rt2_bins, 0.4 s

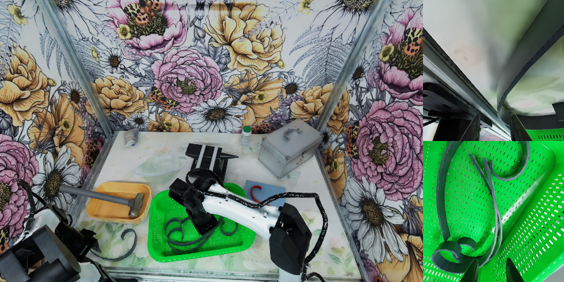R 176 -18 126, 2 -1 -100, -81 -58 -1, 27. L 98 368 43, -13 -34 -93, 95 -32 -1, 31. Camera -117 -58 877, 68 2 -73, 2 -100 -1

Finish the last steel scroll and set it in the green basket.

0 129 130 129 131 127 128 177 121 119 117 123 132 127 173
